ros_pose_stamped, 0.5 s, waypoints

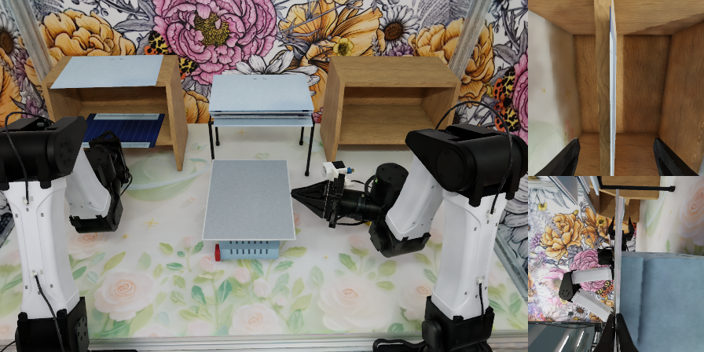R 301 -84 132, 27 96 0, 1 0 -100, 0. L 495 356 111, 98 20 -2, 2 1 100, 71. Camera -246 11 664, 75 -3 -66, -3 -100 2
right_pose: {position: {x: 0.3008, y: -0.0842, z: 0.1324}, orientation: {x: -0.700, y: 0.094, z: -0.102, w: 0.700}}
right_gripper: {position: 0.0000}
left_pose: {position: {x: 0.4946, y: 0.3558, z: 0.1112}, orientation: {x: 0.451, y: 0.553, z: 0.542, w: 0.444}}
left_gripper: {position: 0.0709}

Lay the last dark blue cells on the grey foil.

right_pose: {position: {x: 0.3065, y: -0.0847, z: 0.1343}, orientation: {x: -0.696, y: 0.106, z: -0.108, w: 0.701}}
left_pose: {position: {x: 0.4946, y: 0.3558, z: 0.1113}, orientation: {x: 0.451, y: 0.553, z: 0.542, w: 0.444}}
left_gripper: {position: 0.0697}
